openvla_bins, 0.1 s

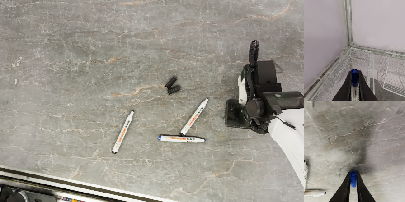R 229 43 738, -1 13 99, 100 10 0, 13. L -414 -392 358, -13 -93 34, 99 -13 4, 14. Camera 748, 1 -13 -99

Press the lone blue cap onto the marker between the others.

128 125 122 133 127 128 0 128 129 130 126 128 128 0
